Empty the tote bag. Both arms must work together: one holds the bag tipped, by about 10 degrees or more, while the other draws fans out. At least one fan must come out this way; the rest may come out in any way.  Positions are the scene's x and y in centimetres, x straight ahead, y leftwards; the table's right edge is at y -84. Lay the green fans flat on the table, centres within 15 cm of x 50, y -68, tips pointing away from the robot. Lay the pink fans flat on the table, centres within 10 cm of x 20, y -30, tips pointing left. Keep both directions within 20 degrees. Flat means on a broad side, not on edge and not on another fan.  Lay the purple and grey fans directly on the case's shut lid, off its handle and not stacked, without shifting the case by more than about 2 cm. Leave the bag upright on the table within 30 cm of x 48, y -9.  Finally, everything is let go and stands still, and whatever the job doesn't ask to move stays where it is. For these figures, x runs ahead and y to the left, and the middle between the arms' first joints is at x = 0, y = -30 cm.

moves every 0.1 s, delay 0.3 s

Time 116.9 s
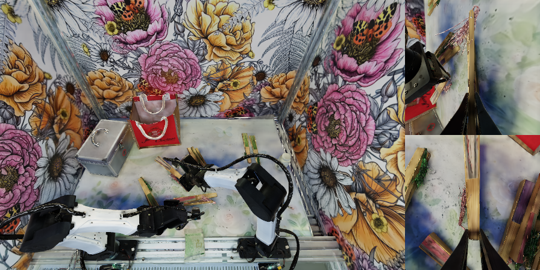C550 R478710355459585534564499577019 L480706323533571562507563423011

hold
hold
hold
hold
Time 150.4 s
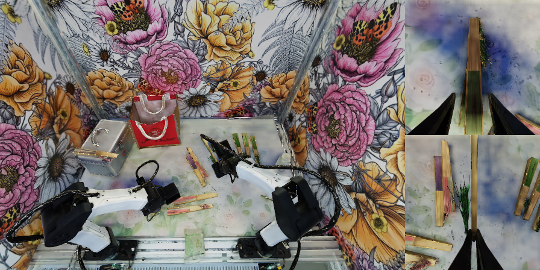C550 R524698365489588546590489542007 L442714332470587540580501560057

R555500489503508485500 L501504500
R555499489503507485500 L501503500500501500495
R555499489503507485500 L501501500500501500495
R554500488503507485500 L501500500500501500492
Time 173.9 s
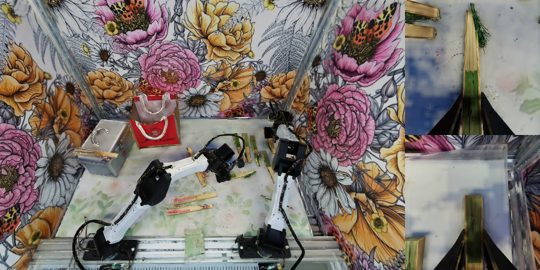C550 R601718434502584555600498498030 L534718362545589509521500402031

R496503513506498502500 L506501500500502497500
R496500511505498502500 L505500500500502497500
R496486507503498502500 L503487500
R497474504 L502475500
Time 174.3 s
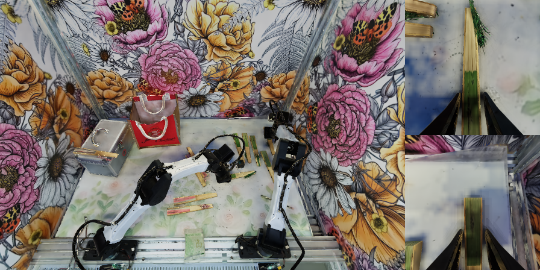C550 R601719436502582557600499498039 L534720362545589509520499402040

R497459501 L499460500500498499500
R496448498500498500500 L498446500501495499500
R486453485499491500508 L491451497500487500500
R477457473499484500508 L486453495500480499500
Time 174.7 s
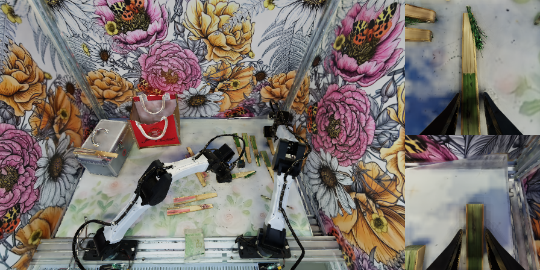C550 R601717438500580560600500500039 L536718362547588508519499402040

R478463474500484499505 L488457496502482498500
R475459473502481499507 L489461497503479497505
R473458473504477498507 L493465498505476496505
R468462466503474498508 L489469497505472497505
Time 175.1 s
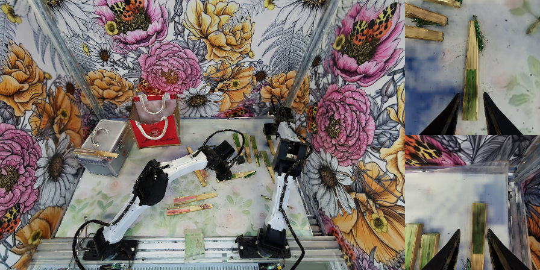C550 R598711435494582557600502506046 L533712362544589510528497404040

R465463464504472498505 L489467497505470496500
R464466463505471499500 L489464500507468495500
R462471462504470499500 L488464502507467495500
R461475462504469499500 L486466502507467495500
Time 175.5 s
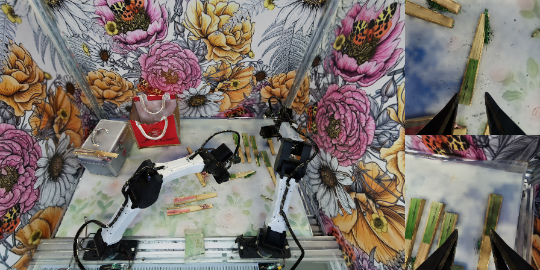C550 R590706426483582554597503525055 L529710359540590517546497411045

R460477461504469499500 L485469501507467495500
R459478459504469500500 L482472500507466496500
R460478457504470500500 L482472500507466496500
R461478457504470500500 L481472500508466496500
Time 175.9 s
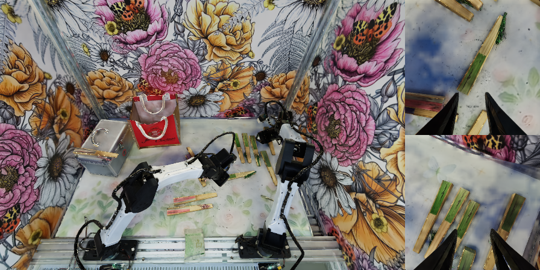C550 R581704416469582549587503549057 L525708357533590529568499426045

R461478456503470500500 L478473499507466497500
R461479456503470501500 L475474498507466498500
R460481454503470501500 L474476497507466498500
R461482453502470501500 L474477496507467499500
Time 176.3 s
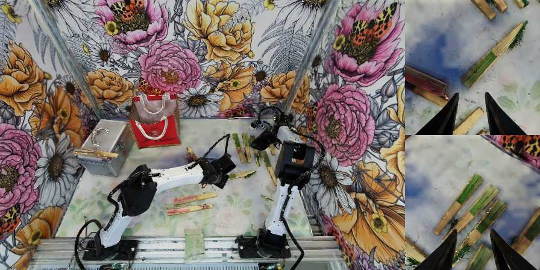C550 R570704406457581540571503571057 L522707356524589540585500448045

R463482454502472501500 L475478497507468499500
R472481463502478502500 L479478499507475499500
R483481472501485502500 L481480500507474499500
R491481481501492502500 L481483499507473500500
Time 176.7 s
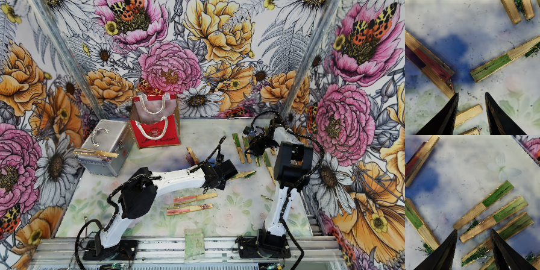C550 R560703396448581528549502587057 L517708354511588546597501474045

R494482485501495502500 L481487498507470501500
R495482487501497502500 L479496496506469503500
R495482487500497502500 L476502496505470504500
R495482488500497502500 L475501496505472505500
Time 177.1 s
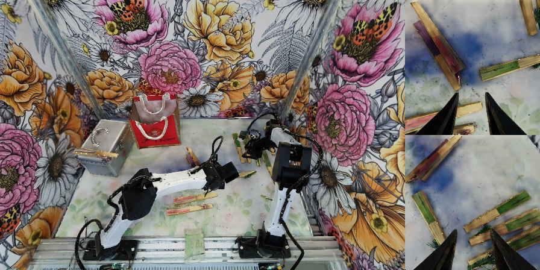C550 R555703391445581521537501593057 L513705353502587549600499497045

R496484490 L476497497506476505500
R497489493 L482491498506483504500
R499496495 L483491498506485504500
R500501498 L484491498506485505500
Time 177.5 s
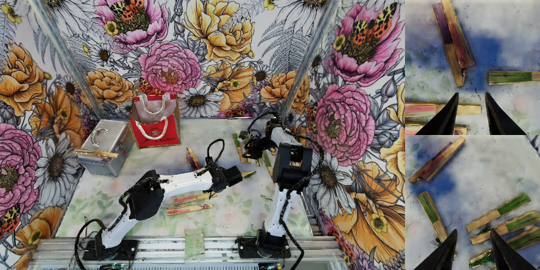C550 R554700389443580521535500594057 L510709352490587548597499522045

L484493498506484505500
R501502501 L483494497506485506500
R501501501 L483492497505489506500
R501501501 L486489498505493506500
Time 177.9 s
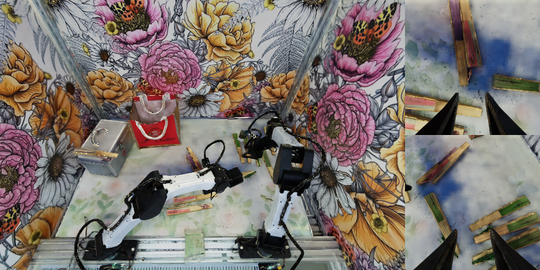C550 R553698388442579520534501594057 L508710352483587547593498536045

R501502501 L488487500505496506500
R501501501 L490487500505497506500
R500501501 L490488500505498506500
L489488500505499506500
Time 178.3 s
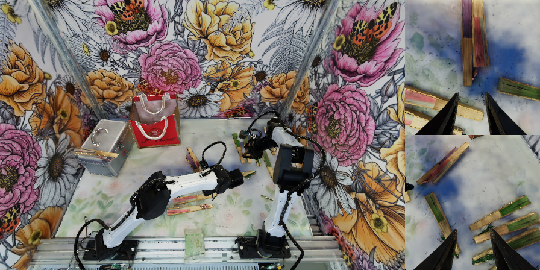C550 R553698388442579519534501594057 L507712351478587545589499545045

L490490500505499505500
R501501501 L493491501504500504500
R501501501 L495493501502500502500
L497494501
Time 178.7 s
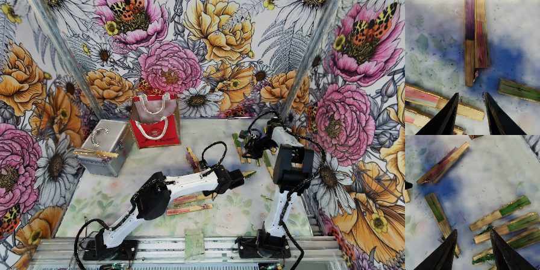C550 R553698388442579519534501594057 L506711351475585547588500547045

L499496500
L500496500
L501496500
L501496500
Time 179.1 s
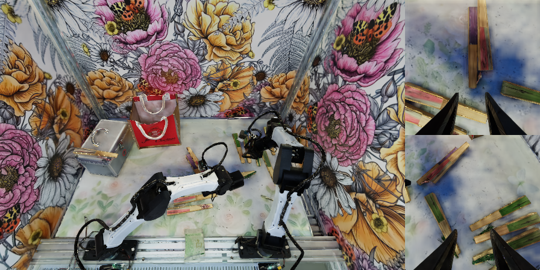C550 R553698388442579520534501594057 L504710351472583549588502547045

L501497500
L501497500
L501497500
L501497500
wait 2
L500502499
L500502499
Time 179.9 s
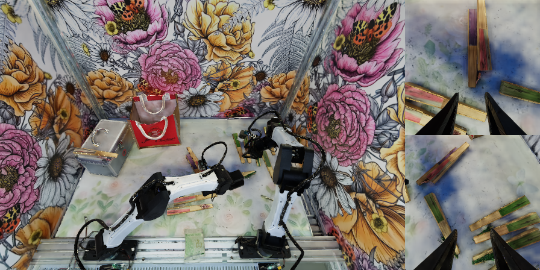C550 R554698388442579520534501594057 L504708351473583549588501547045

L500502499
hold
hold
hold
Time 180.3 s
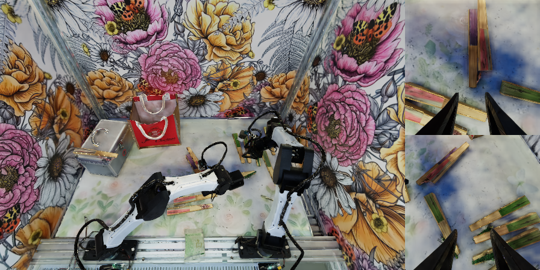C550 R554698388442579520534501594057 L504709351473583549588502547045

hold
hold
hold
L497510505500501500500
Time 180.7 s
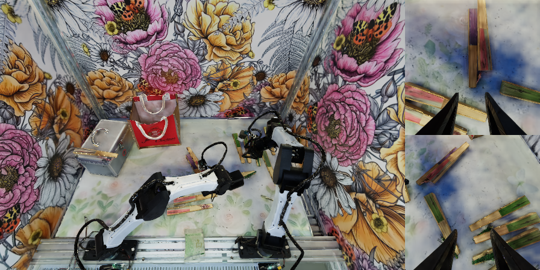C550 R554698388442579520534501594057 L504709351473583549588501547045

L493518510500503500500
L493522512500504500500
L496516513
L500510516
L501506515
L500505514
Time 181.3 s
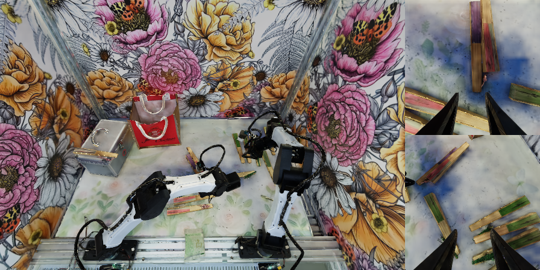C550 R554698388442579520534501594057 L501714352473583548589503545045

L499507510
L500508507
L500508504
L501508503
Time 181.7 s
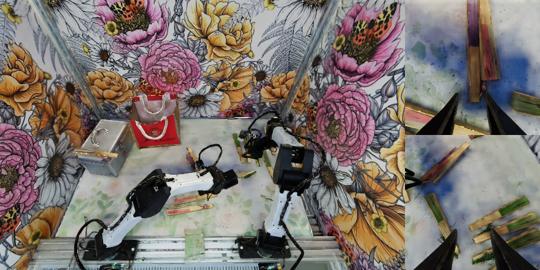C550 R554698388442579520534501594057 L501717355475583549590501544045

L500509502
L499510502
L499511502
L499509502500500501495
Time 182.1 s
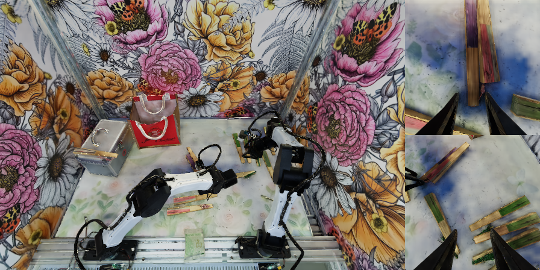C550 R554698388442579520534501594057 L501718356476583550590500544046

L499508502499500502495
L498508502499500502492
L498508501499500502492
L498508501499500502492
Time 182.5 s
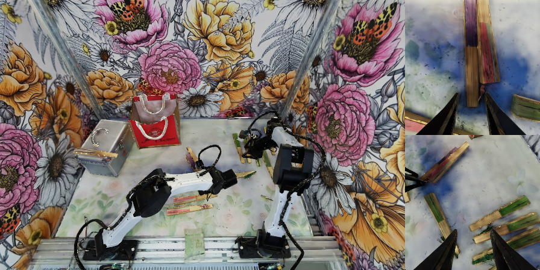C550 R554698388442579520534501594057 L501718356476583550590499544043

L498508501499500502492
L498508501499500502492
L498508501499500502492
L499507501500500502492
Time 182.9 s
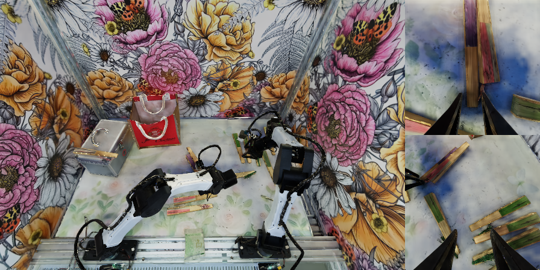C550 R554698388442579520534501594057 L501718356476583550590499543032

L500504501500500501492
L500504500500500500492
L500504500500500500492
L500503500500500500495
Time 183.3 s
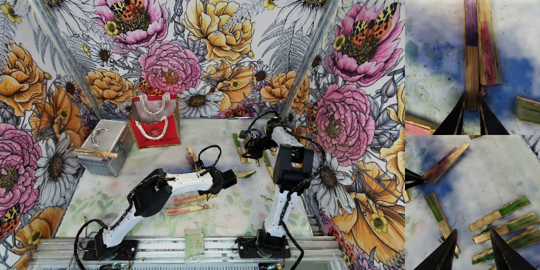C550 R554698388442579520534501594057 L501719357476583550590501543021

L500504500500500500495
L500503500500500500506
L500503500
L500503500
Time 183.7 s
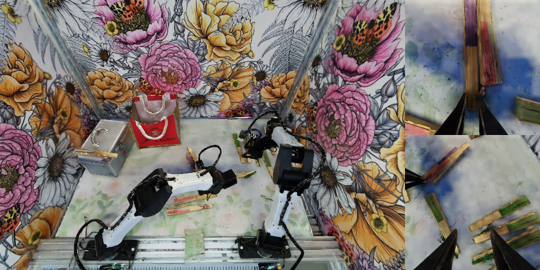C550 R554698388442579520534501594057 L501719357475583550590501543019

L500503500
L500503500
L500503500
L500503500
L499503500
L495497498
L491491496
L487477494
L484463493
L484461493
L476454491500501500500
L469449490501503499500
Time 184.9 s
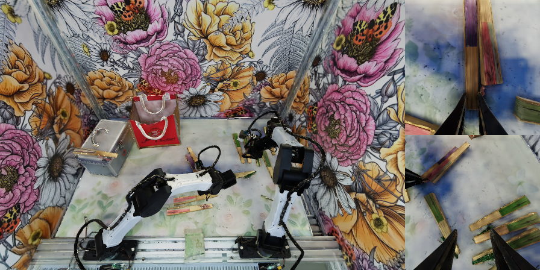C550 R554698388442579520534501594057 L500719356476583550590500543019

L464448488501504498500
R497502495500497500500 L465450490502505497500
R495505490500494500500 L466454490503506496500
R493507485500491500500 L464459489503507496500
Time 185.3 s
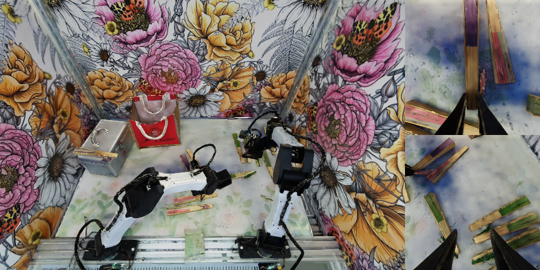C550 R554698388442579520534501594057 L492714353473583548591505542019

R493507485499491500500 L476466493503506496500
R491509480498490501500 L477466494503506495500
R488509478497489501500 L475466494503506495500
R487511475497487501500 L465465489503507496500
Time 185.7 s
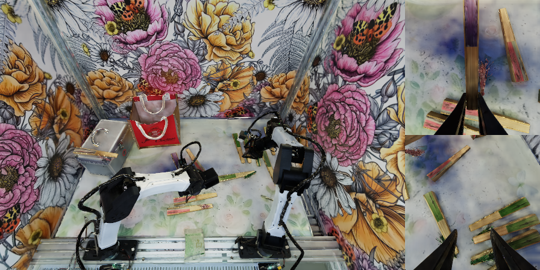C550 R553698387442579519530499595057 L479705349475584549592506538019

R488509478497490501500 L475466493503505496500
R488510477497489501500 L476467493503506496500
R488510476497489501500 L472469491503506497500
R487510474497487501500 L461470487502507498500
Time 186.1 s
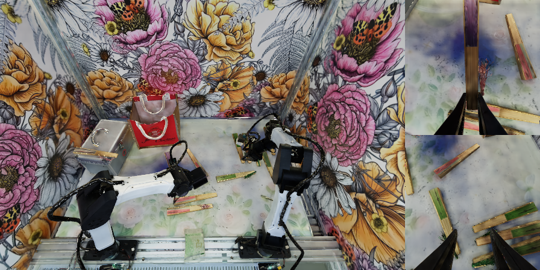C550 R552700384441580514521498598057 L470700346478584550594505533019

R489508477496490501500 L471471491503505497500
R490508476496489501500 L471471494503506497500
R490509475496489501500 L468474495502506498500
R489511472496487501500 L459473493501507499500
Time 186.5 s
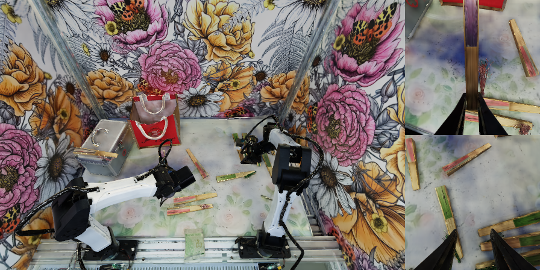C550 R549702380440580509512498599057 L461694344482584551596503528019

R490509475496490501500 L470474495502506498500
R490509475496490501500 L470475497502507499500
R490509474496489501500 L467479499501508500500
R489510472496487501500 L459478501501508499500
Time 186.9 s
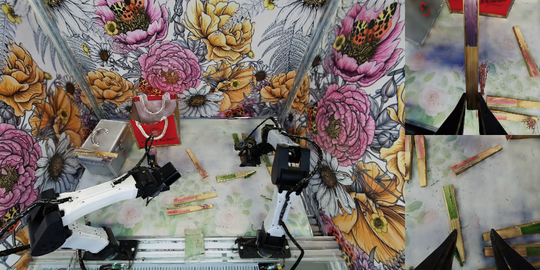C550 R547703377440580504503497600057 L450689343485584552597502525019

R491508475496490500500 L470479499502507499500
R491508475495489500500 L472478499502509499500
R491509473495489500500 L471480499501510500500
R490509471495488501500 L462478501501509499500
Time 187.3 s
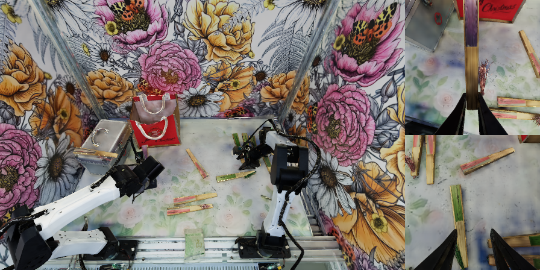C550 R545705373439580499494497600057 L439684344486584552597502523019

R491508473495490501500 L473480498502509499500
R494505478495493501500 L476480498502511499500
R496503483495496500500 L475479499502512499500
R497503485495497500500 L466475501503511498500
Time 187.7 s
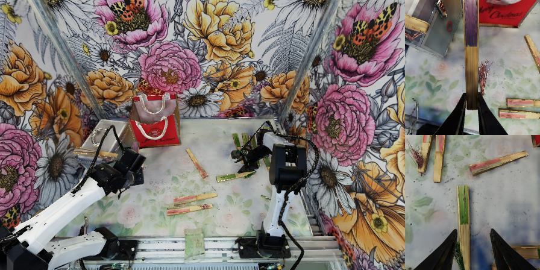C550 R543707369440580493484497599057 L427680346488585552598502520019

R497503485494498500500 L479475500505511498500
R497503485494498501500 L483472504506513498500
R497502487495498501500 L482469509507514498500
R498502490496499500500 L472467513507512498500
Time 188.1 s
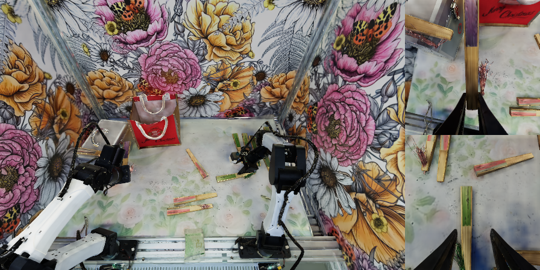C550 R543707368440580491481497598057 L415679346489587549599503517019

R499501495 L477471522507513498500
R499500498 L484476530507515499500
L490480537508515499500
L490478542510513499500
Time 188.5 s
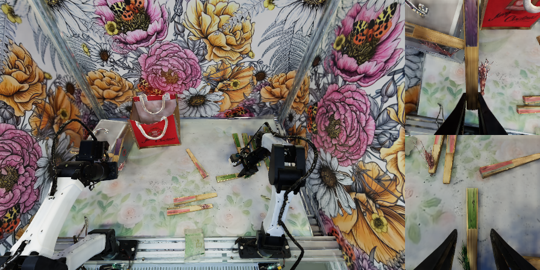C550 R542708365440579487479501598057 L405675348493587549599501512019

L489478544510512499500
L488477545510511500500
L487476545511510500500
L486476545511510500500
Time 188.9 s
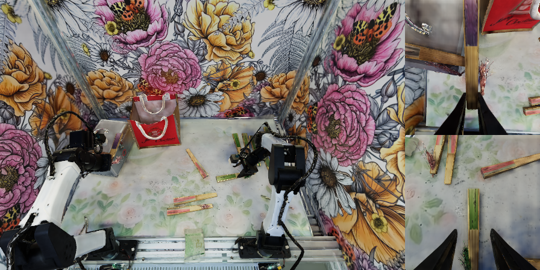C550 R542708364440579486479501598057 L398675358499589546600499503019

L487475542511509500500
L489475539511509500500
L493474532510508501500
L498474523510506501500
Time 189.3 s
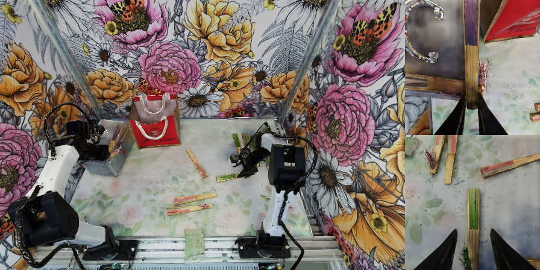C550 R542708364440579486479501598057 L392676371503589546600498496019

L499474519510505500500
L499474517510505500500
L497474519509504500500
L498475517509504500500
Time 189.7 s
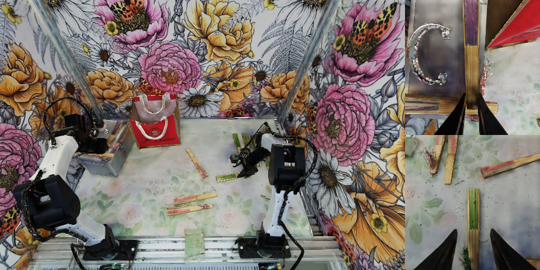C550 R542708364440579486479501598057 L388676379506588547600498491019

L500476515509504500500
L501476513508504499500
L500475514508503499500
L500475514508503499500
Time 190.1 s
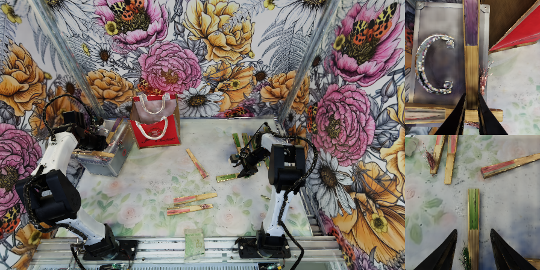C550 R542708364440579486479502598057 L386676383506588548599499489019

L502476509508503500500
L504477505507503500500
L505477504507502500500
L505476504507502499500
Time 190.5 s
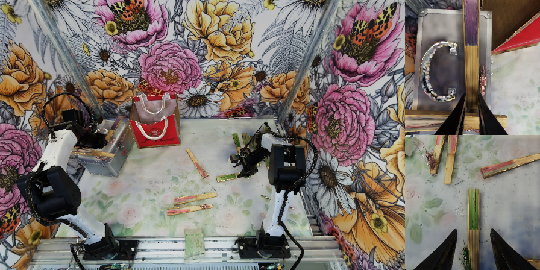C550 R542708364440579486479502598057 L385676386507587548599498488019

L505476504507502499500
L505476504507502499500
L504479504507502500500
L503483502505501500500
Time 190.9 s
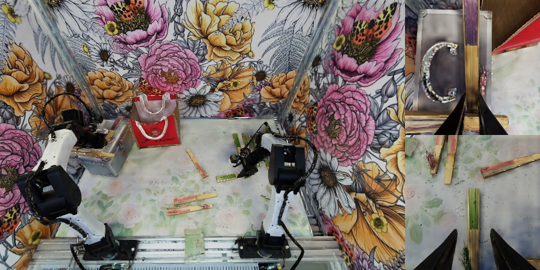C550 R542708364440579486479502598057 L385676386507587548599498487019

L502487500504501500500
L501488500504500501500
L501492500
L500497500
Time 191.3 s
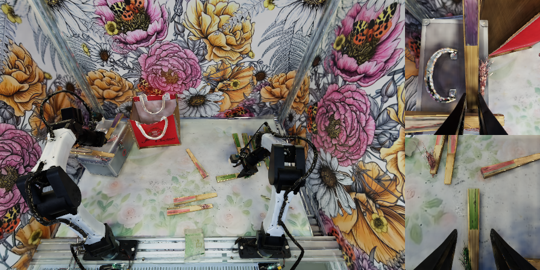C550 R542708364440579486479502598057 L386673387509585551599498486019

hold
L499503501
L499503501
L499503501
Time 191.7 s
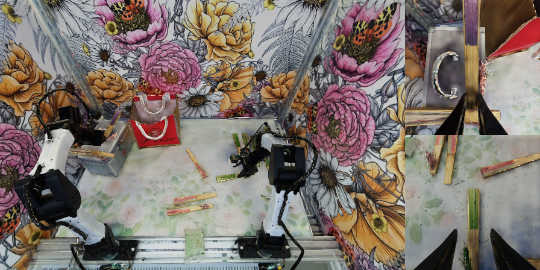C550 R542708364440579486479502598057 L386670387509584554599499486019

L499503501
L500504500
L500504500
L499504499
L499505499
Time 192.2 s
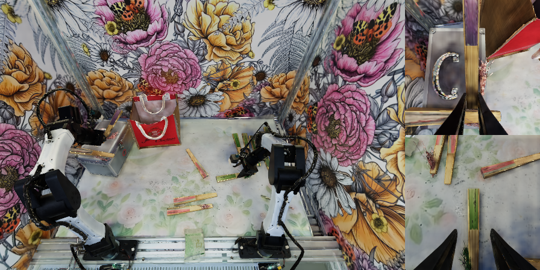C550 R542708364440579486479502598057 L386669387509583554599499486019

L499504499
L500504499
L499503499
L499503499
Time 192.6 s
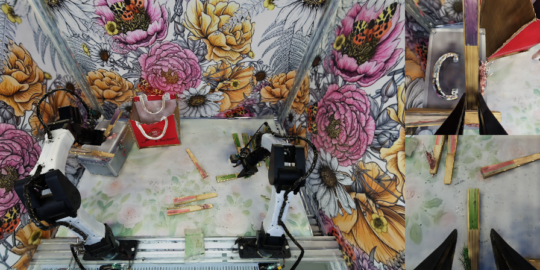C550 R542708364440579486479502598057 L386669387508583555599499486019

hold
hold
hold
R492512497
